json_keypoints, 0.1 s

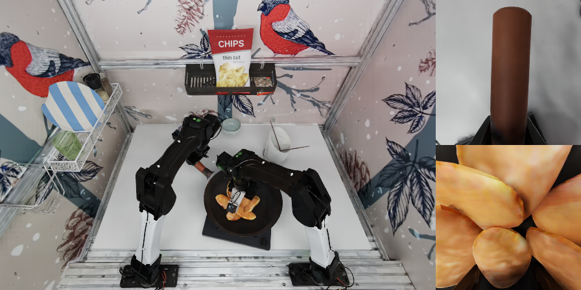R 283 -57 77, 3 -18 -98, 50 85 -14, 54. L 392 162 182, 20 29 -94, 80 -60 -2, 31. Camera -119 51 884, 64 0 -77, -1 -100 -1
{"right": {"points": [279.4, -35.3, 194.7, 264.2, -88.5, 82.0, 301.0, -25.7, 71.4]}, "left": {"points": [367.8, 127.5, 294.8, 412.0, 146.8, 181.9, 371.2, 177.6, 182.8]}}

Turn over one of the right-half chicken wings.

{"right": {"points": [277.3, -35.9, 190.7, 263.5, -85.4, 77.5, 295.8, -29.4, 67.9]}, "left": {"points": [367.8, 127.6, 294.8, 409.3, 148.8, 181.9, 373.7, 175.6, 182.7]}}
